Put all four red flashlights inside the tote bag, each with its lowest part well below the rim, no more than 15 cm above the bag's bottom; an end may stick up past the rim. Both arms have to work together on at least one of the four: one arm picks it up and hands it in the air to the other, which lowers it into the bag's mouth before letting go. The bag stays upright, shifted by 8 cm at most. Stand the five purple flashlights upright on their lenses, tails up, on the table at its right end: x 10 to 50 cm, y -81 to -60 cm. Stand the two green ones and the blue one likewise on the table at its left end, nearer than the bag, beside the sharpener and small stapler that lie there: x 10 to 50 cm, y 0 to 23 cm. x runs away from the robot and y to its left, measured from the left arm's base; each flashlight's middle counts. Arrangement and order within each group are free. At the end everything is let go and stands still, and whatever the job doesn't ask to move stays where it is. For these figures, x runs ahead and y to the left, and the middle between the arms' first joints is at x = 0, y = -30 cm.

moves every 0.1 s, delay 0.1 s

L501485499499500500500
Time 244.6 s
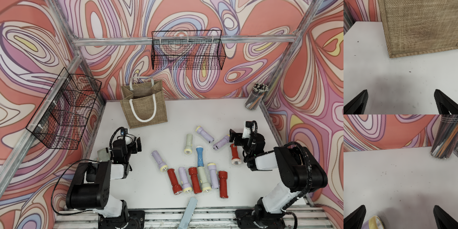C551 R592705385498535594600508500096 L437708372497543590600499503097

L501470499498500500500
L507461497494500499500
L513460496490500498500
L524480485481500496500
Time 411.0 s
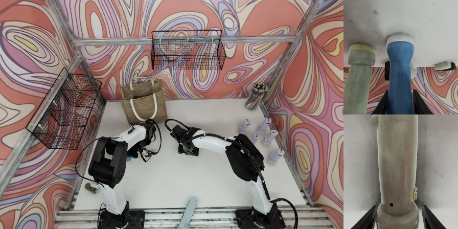C551 R519724361506597523599498483064 L431705351429570501499500400033

R499499502501500501460 L501504500499500499525
R499499501501500501460 L502504499499500499525
R499499501501500501460 L502504499499500499522
R500500500500500500460 L501501499
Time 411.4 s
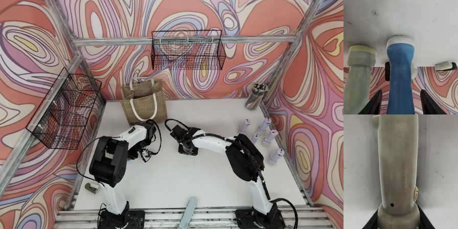C551 R519724361505597524599499483045 L431706351428570500499499400056

R500500500500500500460
R500500500500500500460
R500485500500499500490 L508487500500501498500
R500471501501498501490 L514475500501502498500
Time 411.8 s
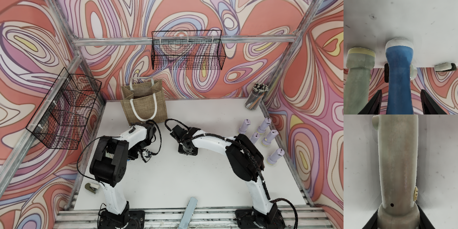C551 R519724361505597524599499483045 L431707350429570500499499400057

R499458500502491504490 L522463499503506495500
R496446499505485508490 L529454499506510492500
R493444497507479512490 L530456494508514489500
R492451494507476513490 L528462492508516487500
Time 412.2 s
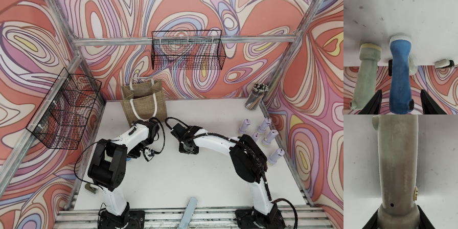C551 R519718360502597525599501490045 L437699351433574506493502400057

R490465493506474513490 L526471491507517486500
R488475492506473513490 L526480489506518487500
R486477491506473514490 L528485491507519486500
R484474493508473516490 L530486493508520486500
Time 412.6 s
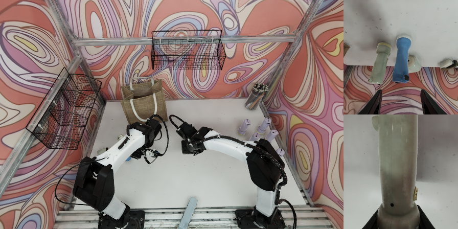C551 R518710356488595527599509512045 L445690347445581522477511403057

R482470495509473518490 L530486494509519485500
R482469496510473519490 L532485495510519484500
R481469495510472518490 L532486495510519484505
R480470494510472518490 L533485495510520484505
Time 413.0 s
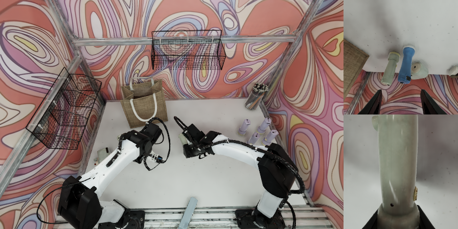C551 R517708351472592526592518535045 L452686343462585537461522410058

R480470493510472519490 L534485495511520484500
R481470492510472519490 L535484495511520484500
R481469491510472519490 L536484496511519483500
R480467490510471519490 L536483496511519483500
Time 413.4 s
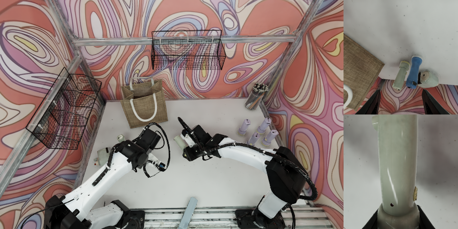C551 R514705347457588521579526556045 L460683339482586548449534421061

R480467489510471520490 L537483495511519483500
R481467488510471520490 L538481495511520482500
R481467487510471520490 L539481495512520482500
R481467486510471520490 L539480496512520481500
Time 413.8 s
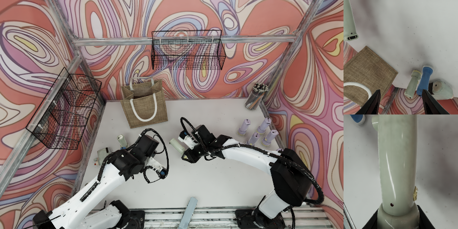C551 R511702343443581513560531573045 L468680336503583556441547434061

R481467486510471520490 L540481497512519482500
R483469486510473520490 L538481499511518483500
R486471489509479517490 L531482502509514486500
R487474490508482516490 L528484503509512487500
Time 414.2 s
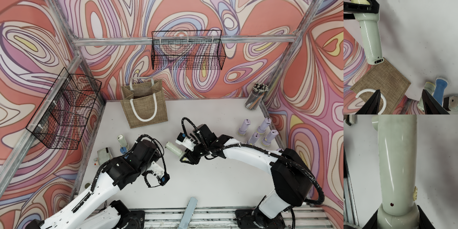C551 R508700339433574502539533586045 L476679333523578559437558448061

R488475492507483515490 L526484503509511487500
R489475493506485514490 L523485503508509488500
R489477495505487513490 L522485504508508489500
R490479496505488512490 L522485506508508489500
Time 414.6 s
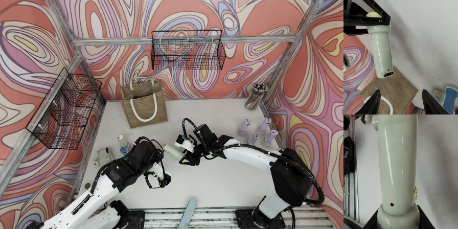C551 R506698336429570496527532591045 L481679333533574559437563455061

R489481497505489512490 L521487506508507489500
R489482498504490512490 L519488506507507490500
R489484499504491511490 L517487507507506491500
R490486499503492510490 L515486507507504492500
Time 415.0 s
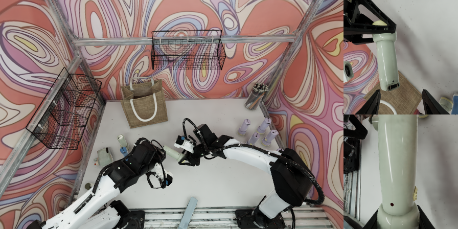C551 R505697335426567493520531593045 L484680334539572558437567459061

R492487500502493509490 L512486507506503493500
R493486500502494508490 L510487506505502493500
R493485500502495508490 L509487505505502494500
R493485501502495508490 L507488505505501494500
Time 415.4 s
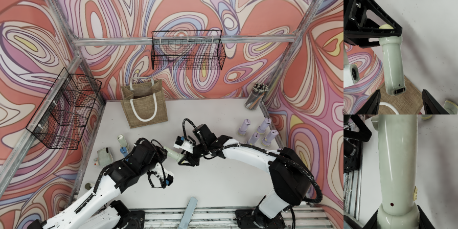C551 R504697335426567492517530594045 L486679334542570558438569462061

R493485501502495508490 L507488505504501495500
R494486501502496507490 L505489504504500495500
R495488502501497505490 L504491503503500496500
R496490501501498504490 L502493502502500497500
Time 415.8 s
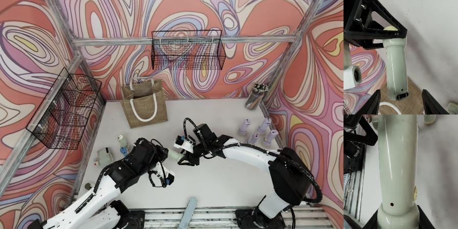C551 R503695335423563490513530594045 L487678335544567559440571464061

R497493501 L501496500
R499498500
hold
hold
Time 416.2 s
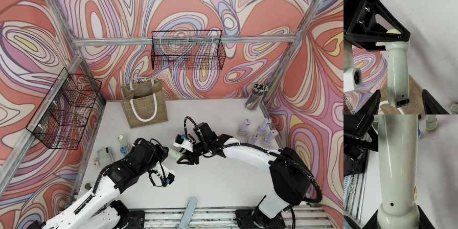C551 R502693335421561489510530595045 L488676335546565560441573466061

hold
L508506507500498499500
L516512514500497498500
L519517519501497498500
L517521520
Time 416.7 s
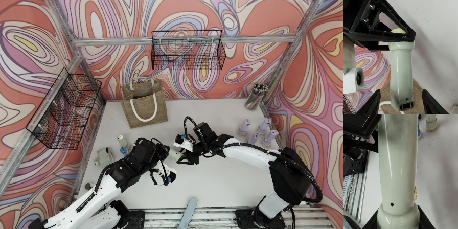C551 R502693335421561489510530595045 L490677337546564561443574465061

L512514516
L509504512503499498500
L506499508503499498500
L503501505
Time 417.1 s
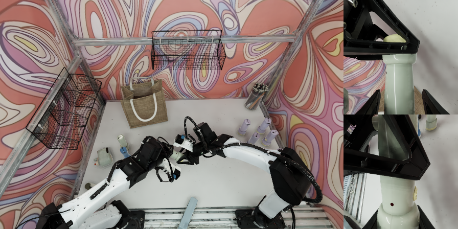C551 R502693335421561489510530595045 L493683341546565561443574464061

L502503502
L501504501
L501505500
L500506500
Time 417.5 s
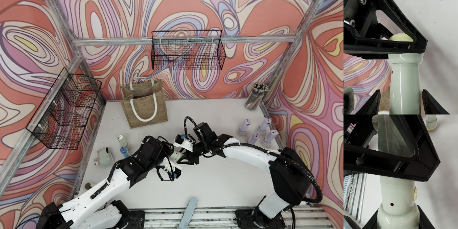C551 R502693335421561489510530595045 L494682342547563562445575465061

L500505500499499502460
L499504500499499501460
L500501500500500501460
L500501500500500501465
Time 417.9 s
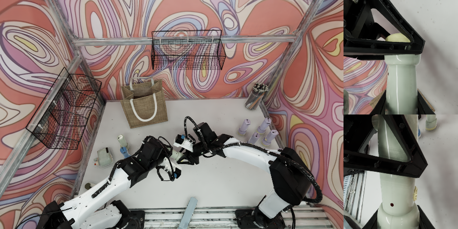C551 R502693335421561489510530595045 L494683342546564562444575464036

L500501500500500500465
L500501500500500500465
R500500500500500500520
R500500500500500500520
